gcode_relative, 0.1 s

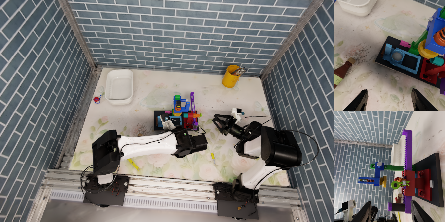R 328 -204 131, 55 84 -4, 9 -10 -99, 54. L 222 34 168, 68 27 -69, 45 -89 10, 64. Camera -107 35 911, 51 2 -86, 7 -100 2

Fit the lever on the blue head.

T1 G91 G1 X0.0 Y0.0 Z0.0 A0.0 B0.0 C0.0 S55.0
T2 G91 G1 X-3.6 Y10.7 Z-2.7 A-2.5 B3.2 C0.4 S59.6
